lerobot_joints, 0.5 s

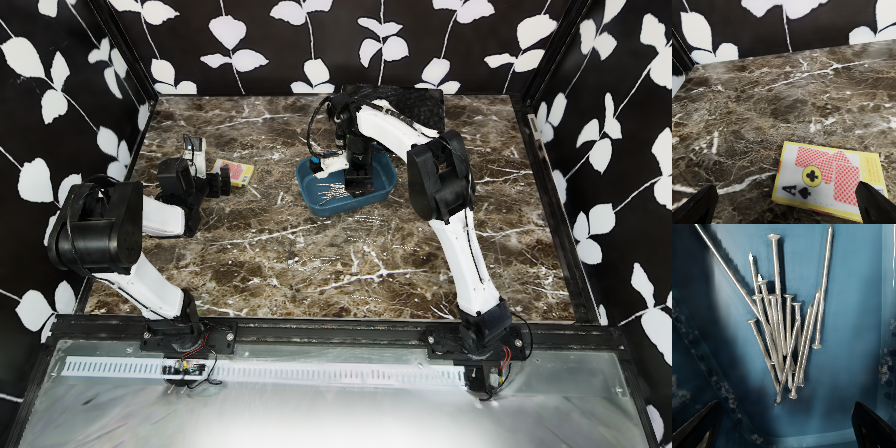R joints 33 136 119 -73 0 -62, 391 -55 41, 0 1 -100, 100 7 0, 85. L joints 4 92 25 45 1 9, 403 324 80, 92 4 -40, -1 -99 -12, 95. Camera -193 -35 842, 50 3 -87, 3 -100 -2
{"right_j1.pos": 32.6, "right_j2.pos": 135.9, "right_j3.pos": 118.8, "right_j4.pos": -73.3, "right_j5.pos": -0.4, "right_j6.pos": -62.4, "right_grip.pos": 90, "left_j1.pos": 3.9, "left_j2.pos": 92.0, "left_j3.pos": 25.1, "left_j4.pos": 44.5, "left_j5.pos": 1.0, "left_j6.pos": 8.9, "left_grip.pos": 100}

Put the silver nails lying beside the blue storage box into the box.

{"right_j1.pos": 29.7, "right_j2.pos": 102.0, "right_j3.pos": 85.5, "right_j4.pos": -56.1, "right_j5.pos": -9.5, "right_j6.pos": -53.8, "right_grip.pos": 91, "left_j1.pos": 3.9, "left_j2.pos": 92.0, "left_j3.pos": 25.1, "left_j4.pos": 44.5, "left_j5.pos": 1.0, "left_j6.pos": 8.9, "left_grip.pos": 100}
